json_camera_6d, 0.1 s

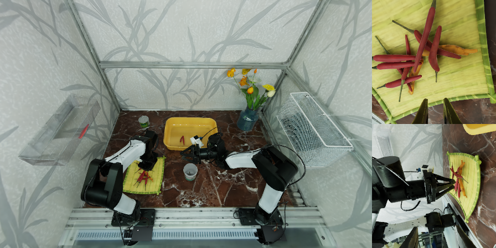R -14 166 792, -98 12 13, 18 67 72, 43. L -194 240 843, -1 65 76, 40 -69 60, 18. Camera 868, 0 -64 -76
{"right": {"position": [-0.014, 0.166, 0.792], "rotation": [0.001, -0.732, 0.682, 0.178, 0.671, 0.720], "gripper": 0.043}, "left": {"position": [-0.194, 0.240, 0.843], "rotation": [-0.917, -0.309, 0.253, 0.399, -0.694, 0.599], "gripper": 0.018}}

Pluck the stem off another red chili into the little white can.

{"right": {"position": [-0.012, 0.163, 0.780], "rotation": [-0.002, -0.750, 0.661, 0.125, 0.656, 0.744], "gripper": 0.044}, "left": {"position": [-0.196, 0.239, 0.847], "rotation": [-0.912, -0.314, 0.263, 0.409, -0.694, 0.592], "gripper": 0.019}}
